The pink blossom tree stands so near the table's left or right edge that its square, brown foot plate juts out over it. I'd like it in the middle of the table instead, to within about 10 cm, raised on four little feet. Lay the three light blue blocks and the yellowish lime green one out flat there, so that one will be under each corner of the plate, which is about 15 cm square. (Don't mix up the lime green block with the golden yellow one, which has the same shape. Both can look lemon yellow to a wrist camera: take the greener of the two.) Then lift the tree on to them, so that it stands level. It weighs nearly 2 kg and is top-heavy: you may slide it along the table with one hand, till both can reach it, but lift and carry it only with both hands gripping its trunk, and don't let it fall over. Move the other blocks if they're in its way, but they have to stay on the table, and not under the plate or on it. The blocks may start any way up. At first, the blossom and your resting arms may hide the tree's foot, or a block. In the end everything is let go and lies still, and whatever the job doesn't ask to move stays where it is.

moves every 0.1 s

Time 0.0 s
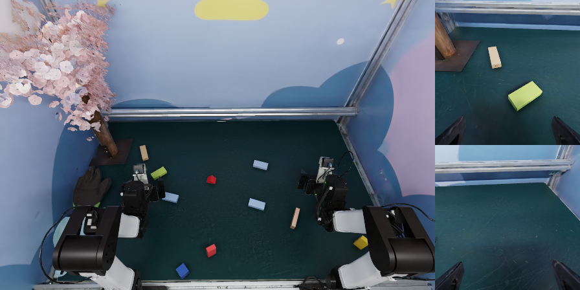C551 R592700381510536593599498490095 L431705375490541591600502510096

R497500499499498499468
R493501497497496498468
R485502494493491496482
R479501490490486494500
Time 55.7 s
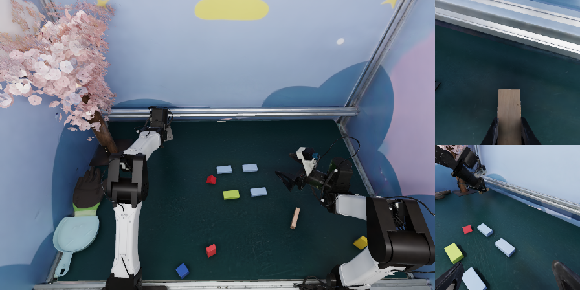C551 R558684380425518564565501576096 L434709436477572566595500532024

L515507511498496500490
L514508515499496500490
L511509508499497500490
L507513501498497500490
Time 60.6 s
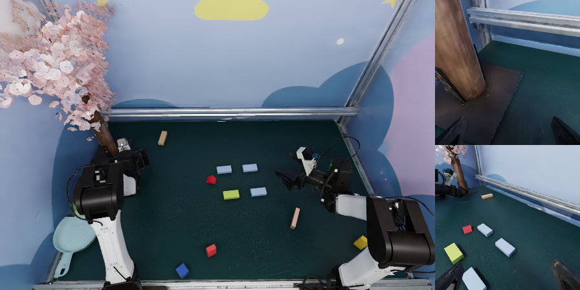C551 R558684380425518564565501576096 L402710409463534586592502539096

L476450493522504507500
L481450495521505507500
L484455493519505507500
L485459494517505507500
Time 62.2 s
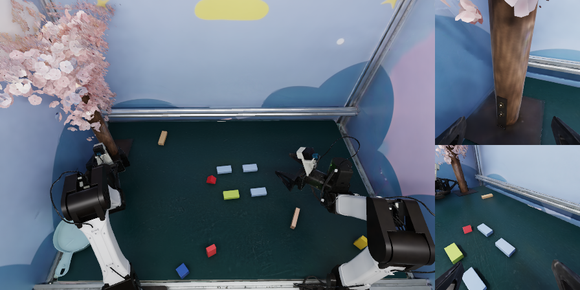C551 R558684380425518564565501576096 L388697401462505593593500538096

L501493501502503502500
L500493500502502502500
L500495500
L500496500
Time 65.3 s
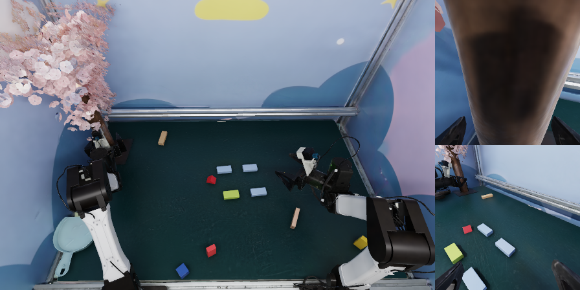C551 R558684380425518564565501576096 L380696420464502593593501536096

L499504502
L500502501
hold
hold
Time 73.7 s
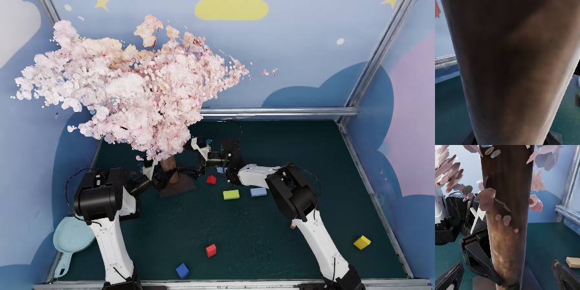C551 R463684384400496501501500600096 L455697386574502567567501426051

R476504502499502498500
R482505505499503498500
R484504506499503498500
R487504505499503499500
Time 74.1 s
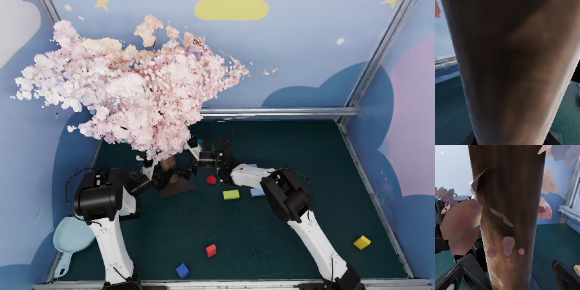C551 R456684384400497501501501600096 L455697386574502567567501426051

R489504504
R489504501
R490503501
R490502501
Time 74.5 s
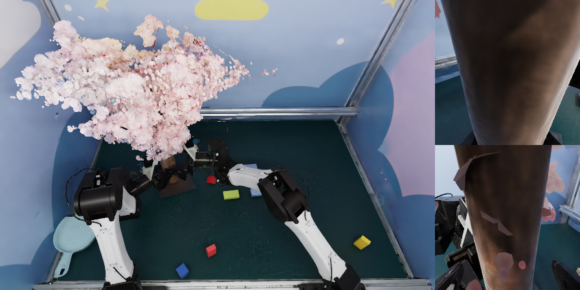C551 R452684384400497502502502600096 L455697386574502567567501426051

R491501502
R493502502
R496502502
R498503502
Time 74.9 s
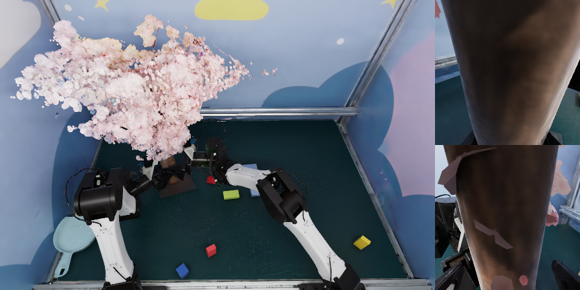C551 R451684384400498502502502600096 L455697386574502567567501426051

R499502501
R499502501
R499501501
hold
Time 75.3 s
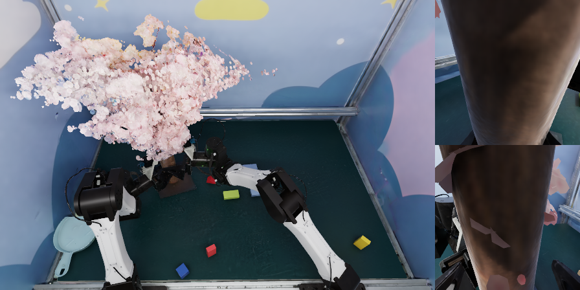C551 R451684384400498503503502600096 L455697386574502567567501426051

hold
hold
hold
R500501500501500500460
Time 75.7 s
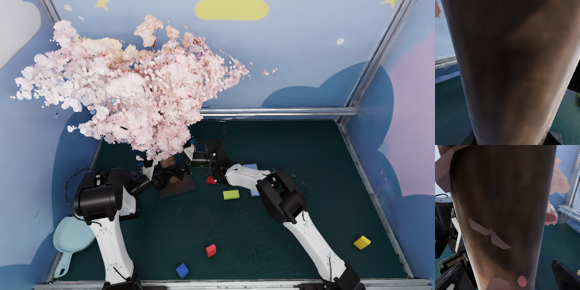C551 R450685384400498503503502600087 L455697386574502567567501426051

R500501500501500500460
R500500500501500500460
R500500500500500500460
R501500502500501500460
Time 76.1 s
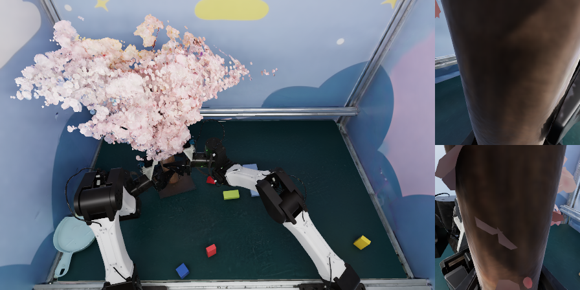C551 R450685384400498502502501600053 L455697386574502567567501426051

R501500502500501500460
R501500502500501500460
R501500502
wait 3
R500495501 L500494501
R500490501 L500489501
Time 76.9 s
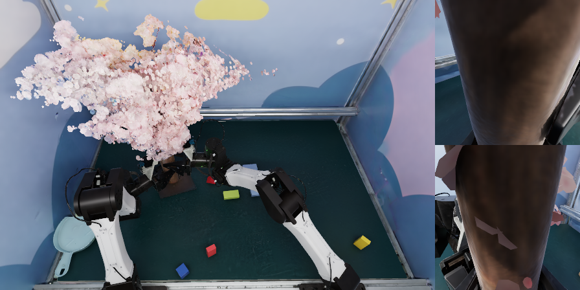C551 R450685384400498503503501600053 L455697386574503567567501426051

R500484501 L500484501
R500480501 L500480501
R500481500 L500480500
R500482499 L500482500504500500490
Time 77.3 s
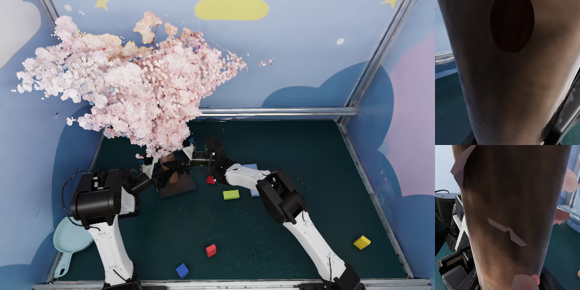C551 R450684385400498503503502600052 L455697387574506567567497426051

R501483498 L501482500506500500490
R501483498 L501482500506500500490
R501483498 L501482500506501500490
R501483498 L501482500507501500490
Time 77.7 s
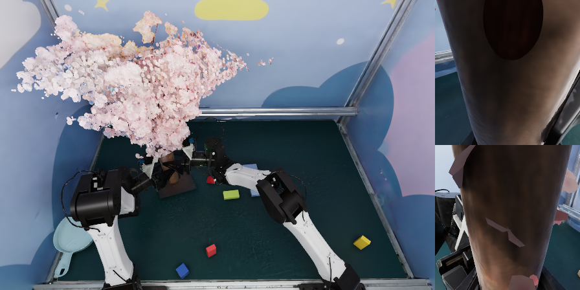C551 R450684385400499504503503600052 L455697386574507567567496426051

R501484498 L500483500507500500490
R501484498 L500484500507500500490
R501485498 L500484501508500500490
R501486498503499502490 L500485501508500501490
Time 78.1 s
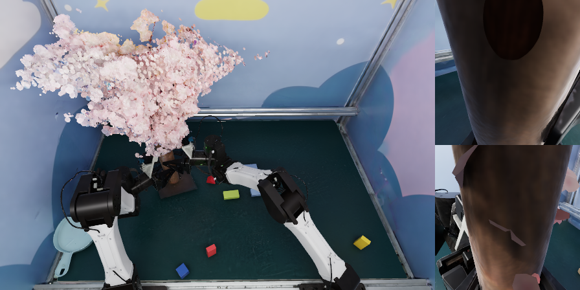C551 R450683385400501504504504600052 L455696386574507567567494426051

R501487499503499502490 L499486502509500502490
R500488498504499503490 L499487502509500502490
R500488498504499503490 L499487502509500502490
R500488498504499503490 L499488502509500502490
R500489499503499503490 L499488502508500502490
R500489499503499503490 L499488502508500502490
R500489498503499503490 L499488502508500502490
R500489499503499503490 L499488502508500502490
R500489499503500503490 L499488502508500502490
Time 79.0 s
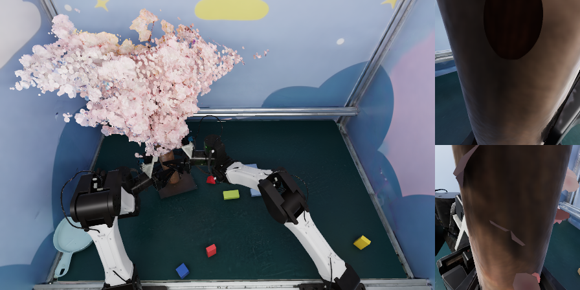C551 R450683384400501504504504600052 L455696386574506567567493426051

R500490500503500503490 L499489502508500502490
R500490500503500503490 L499489501508500502490
R500491500502500502490 L500490501507500502490
R500492500 L500491501506501502490
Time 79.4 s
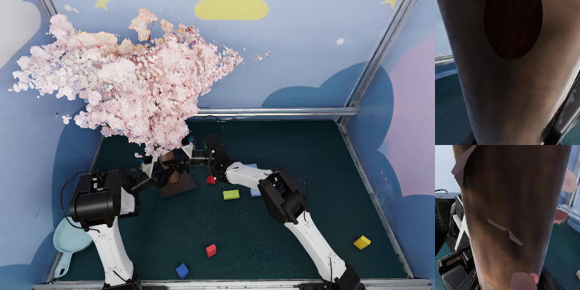C551 R450682384400500504504502600052 L455695386574505567567495426051

R500493499 L500492501506501502490
R500494500 L500492501505501502490
R500494500 L501492501505501502490
R501491500 L502489501505501502490
R502489500 L503487501505501501490
R505482499 L505480500504501501490
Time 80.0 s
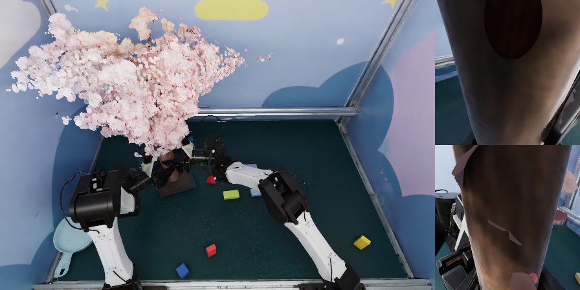C551 R450681384400499504504500600052 L455693386574505567567497426051

R508477499 L508475500504501501490
R514473499498501500490 L514471500503502501490
R518473499497502499490 L519470500
R525480500496502499490 L527478500500503500490
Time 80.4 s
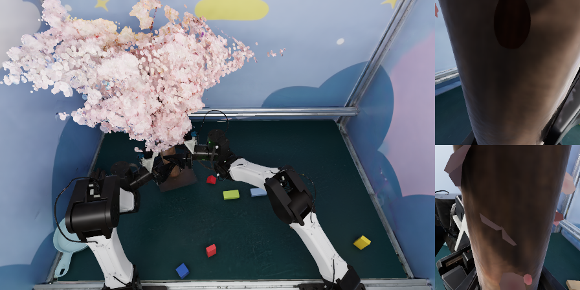C551 R453671384400497505505496600052 L458684386575502567567501425051

R530488500494503498490 L532486500498504500490
R537499501493503498490 L539497499497504500490
R541505500493503498490 L543504499497504500490
R543508499494502499490 L545507499498503500490
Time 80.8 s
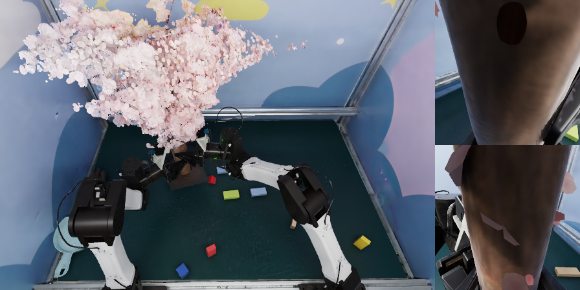C551 R465668384400498509509498600052 L470681386577502563563499423051

R545508499495502500490 L546508499499503501490
R545508499496502500490 L546508500500503501490
R545509499497503500490 L546509500500503501490
R546509500497503500490 L547509501501504501490
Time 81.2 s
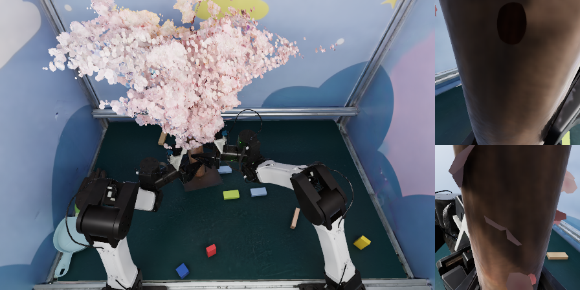C551 R479669383401498512512499599052 L484681385579503561561499421051

R546510500497503500490 L547511502501504501490
R546510500497503500490 L547512502501504501490
R546510500497502500490 L547512501501503501490
R546510499497502500490 L547512501501503501490
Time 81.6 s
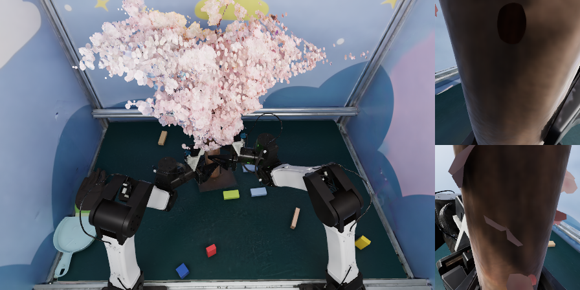C551 R493670383401497516516499599052 L498683384582504557557499418051

R546509499497502500490 L547512501501503501490
R544511499497503500490 L545514500501504501490
R541512498497502500490 L543515500500503501490
R537515498496502500490 L538519500500503501490
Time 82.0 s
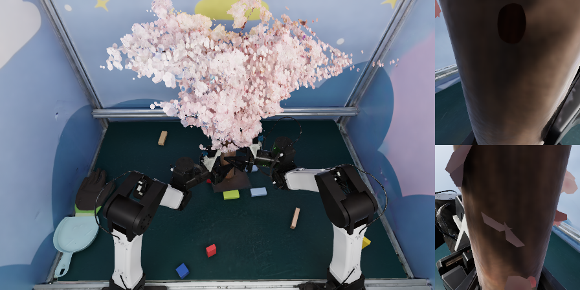C551 R507672382402497520520498598052 L512684384584504554554500416051

R534517498496502500490 L535522500500503501490
R529521498496502500490 L530525500500503501490
R525521498497502500490 L526526500501503501490
R517517498497501500490 L518523500
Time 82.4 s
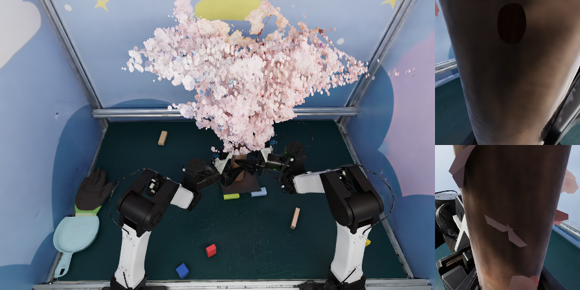C551 R516676382403497524524499597052 L521688384586504551551499414051

R512517498 L513523501
R509518499 L510523501501501501490
R508519499497500500490 L509525502
R507519499497499500490 L508525501
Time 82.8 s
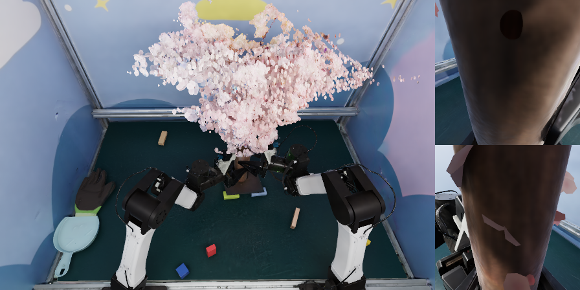C551 R519677382403497526526498597052 L524689384587503549549500413051

R505520499496499500490 L505526501
R503522499496498500490 L503528501
R503523499496498500490 L503530501
R503522499495498501490 L503528501
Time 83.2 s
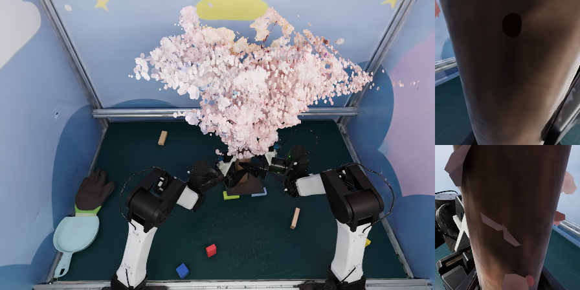C551 R519679382404497526526497596052 L525691384587502549549500413051

R502521499495498501490 L503527501
R502520499495498501490 L502526501
R502518499495498500490 L502525501
R502517499495498500490 L502524500
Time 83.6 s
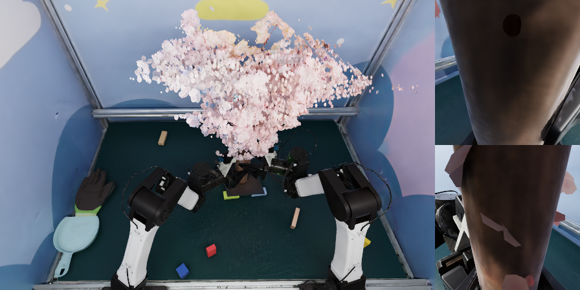C551 R520681382404497526526497596052 L525693384587502549549501413051

R502516498495498500490 L502523500
R502516498495498500490 L502523500
R502516498494498500490 L502523500
R502516498494498500490 L502523500
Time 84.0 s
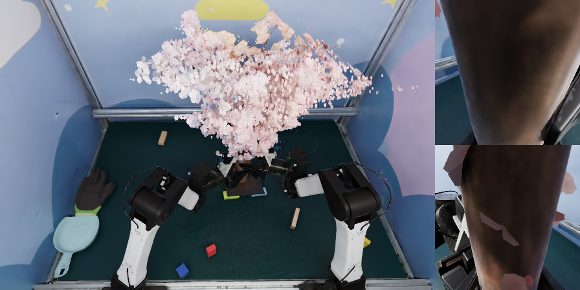C551 R520681383404497526526497596052 L525693384587502549549501413051

R501515498495498500490 L501521500
R500514498495498500490 L500520499498499503490
R499513497495498499490 L500519499497499504490
R499513497495498499490 L499519499497500504490
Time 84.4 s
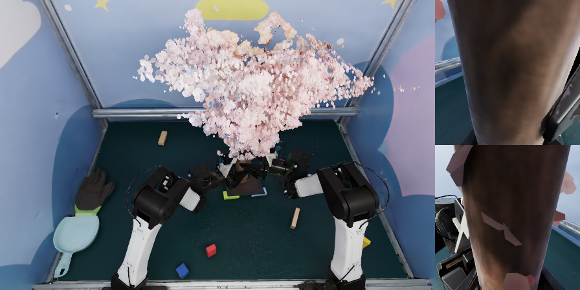C551 R520681383404495526526497596052 L525693384587499550550501413051

R499513497495498499490 L499519499497500505490
R499513497495499498490 L499519499496500505490
R499512497495499498490 L499518499496500505490
R499512498495499498490 L499518499496500505490
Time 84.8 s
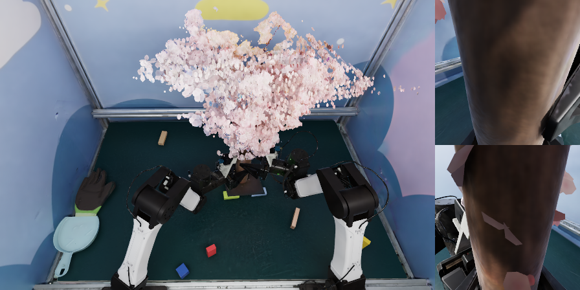C551 R520681383404495526526497596052 L525693384587498550550501413051

R499512498495499498490 L499518499496500505490
R499512498495499498490 L499518499496500505490
R499512498495499498490 L499517499496500505490
R499512498495499498490 L499517499497500505490
R499511498495499498490 L499517499497500505490
R499511498495499498490 L499516499497500504490
R499511498495499498490 L499516499497500504490
R499511498495499498490 L499516499497500504490
R499511498495499498540 L499516499497500504540
R499511498495499498540 L499516499497500504540
R500510499496499499538 L499514499495500503538
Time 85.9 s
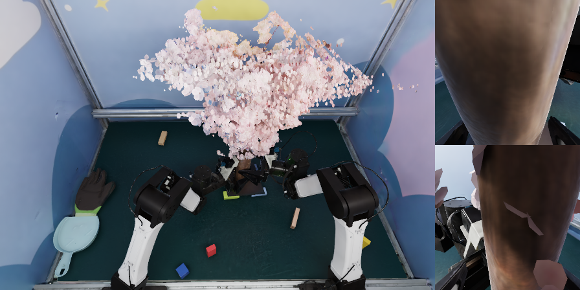C551 R520683380402497520521500598090 L526699384587505549549507413090

R501506506498504500508 L499498499494500497508
R502502508499506500500 L499487500496499494500
R502499508500506500500 L499485500497499494500
R502497507501505501500 L499486500497499494500
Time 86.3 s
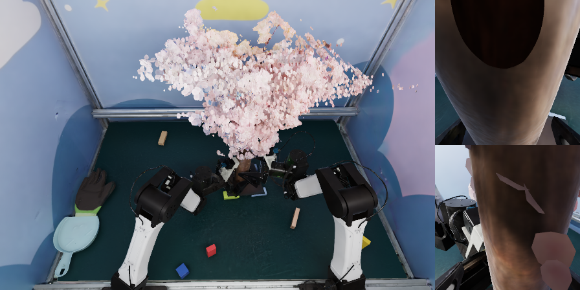C551 R520685380402498522522502598095 L525701384587507549549505413096

R502496506502504501500 L499486500498499494500
R505494503 L496483498499499495500
R508493500 L493483497501499496500
R517492496 L485481493
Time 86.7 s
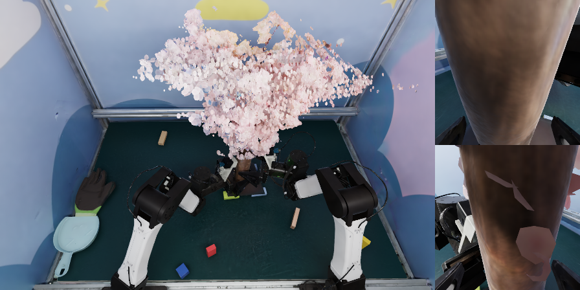C551 R521686381403498525525503597095 L524699382587505549549501413096

R527489493 L477481491
R537487490 L469483486
R538484487504498501500 L466483487
R530484487505496501500 L471486489
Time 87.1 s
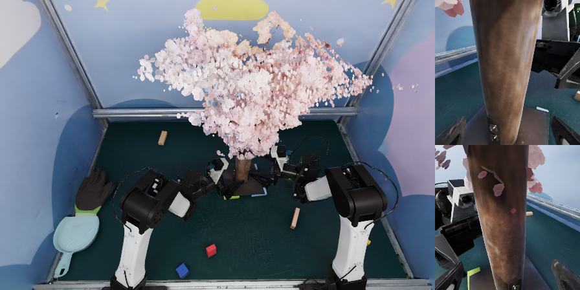C551 R532687381404499529529504596095 L515694377586504550550500414096

R523487486504495501500 L477490490501501498500
R518489486504495501500 L481493490
R516491487504495501500 L483495491
R515490489504496501500 L485494493
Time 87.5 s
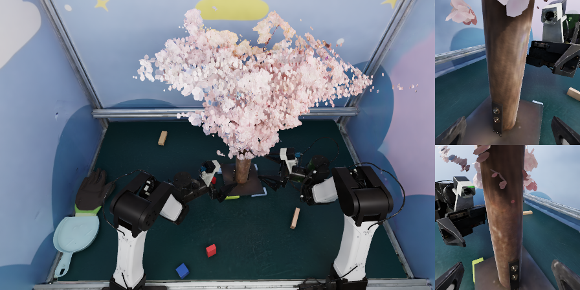C551 R539687379404498528527503596095 L510693374587504550550499413096

R512490491503496501500 L488494495
R510492491502497500500 L490495497
R509493492502497500500 L490496497
R509494493502497500500 L490497497
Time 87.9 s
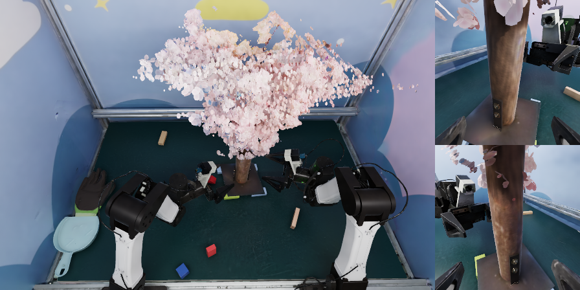C551 R542687377404498527527503596095 L507692372587503549549499413096

R510493493503498500500 L489496497
R509493494502498500500 L491496498
R506494494 L493497499
R504493495502498501500 L496498500
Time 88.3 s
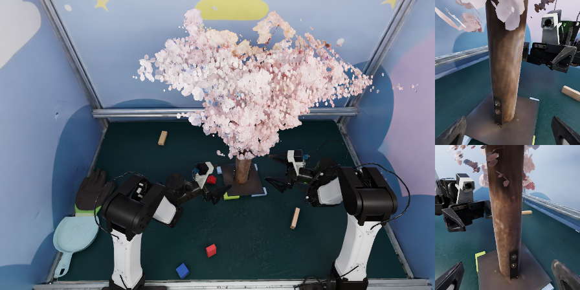C551 R544687377404497527527502596095 L505691371587502549549499413096

R502493495502498501500 L497499501
R502493496 L497500502
R502495497 L497499502
R502497497 L497500502
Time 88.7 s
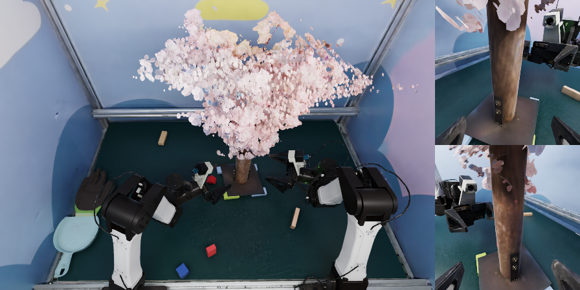C551 R544685376403496526526501597095 L504691371587502549549499413096

R502497498
R501498498
R500498499
hold
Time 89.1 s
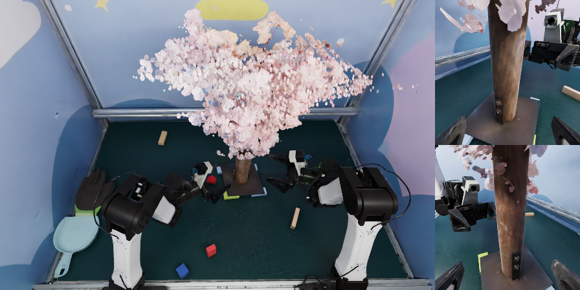C551 R544685375403496524524501597095 L504691371587502549549499413096

hold
hold
hold
hold
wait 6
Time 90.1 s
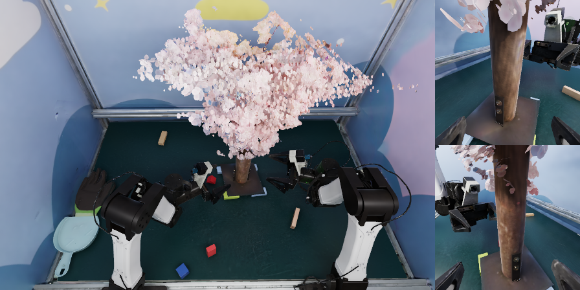C551 R544685375403496524524501597095 L504690371587502549549500413096

hold
hold
hold
hold
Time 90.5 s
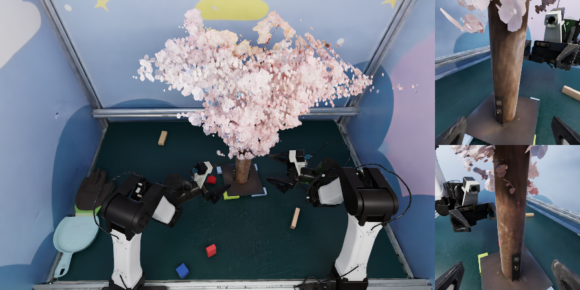C551 R544685375403496524524501597095 L504690371587502549549500413096

done
